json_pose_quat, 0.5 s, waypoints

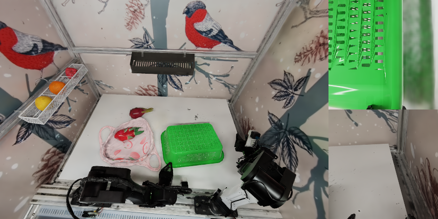R 335 -491 129, 98 -7 -20, -7 -100 -1, 43. L 166 -80 56, 92 -30 -25, -26 1 -97, 22. Camera -55 -59 814, 64 4 -77, 6 -100 0
{"right": {"position": [0.335, -0.491, 0.129], "rotation": [0.017, 0.772, -0.033, 0.634], "gripper": 0.043}, "left": {"position": [0.166, -0.080, 0.056], "rotation": [0.343, -0.487, 0.623, -0.507], "gripper": 0.022}}

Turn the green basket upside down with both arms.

{"right": {"position": [0.335, -0.492, 0.128], "rotation": [0.019, 0.772, -0.033, 0.634], "gripper": 0.044}, "left": {"position": [0.158, -0.088, 0.034], "rotation": [0.334, -0.486, 0.647, -0.484], "gripper": 0.017}}
